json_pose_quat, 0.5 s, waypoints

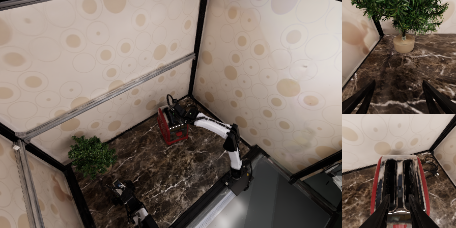R 512 -190 246, 69 -23 -69, -32 -95 1, 38. L 384 347 82, 87 21 -44, 18 -98 -11, 95. Camera 8 247 1133, 47 -38 -80, -62 -79 1
{"right": {"position": [0.512, -0.190, 0.246], "rotation": [0.066, 0.906, -0.146, 0.391], "gripper": 0.038}, "left": {"position": [0.384, 0.347, 0.082], "rotation": [0.097, -0.846, -0.049, -0.521], "gripper": 0.095}}

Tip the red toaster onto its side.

{"right": {"position": [0.527, -0.195, 0.219], "rotation": [0.064, 0.912, -0.140, 0.380]}}
